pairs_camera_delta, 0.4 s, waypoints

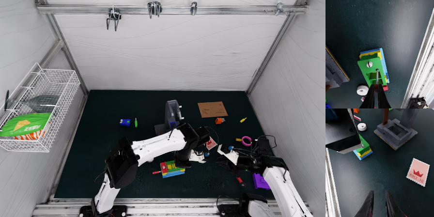R 260 243 784, -69 14 71, 46 -68 57, 18. L 82 251 791, -3 64 77, -4 77 -64, 8. Camera 877, 1 -64 -77

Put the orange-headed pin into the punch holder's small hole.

R: position x=+0 y=+0 z=+0 rotation rx=-0.1 ry=+0.0 rz=-0.2 grip=+1 | L: position x=+0 y=+4 z=+4 rotation rx=+0.0 ry=+0.3 rz=+0.3 grip=-2
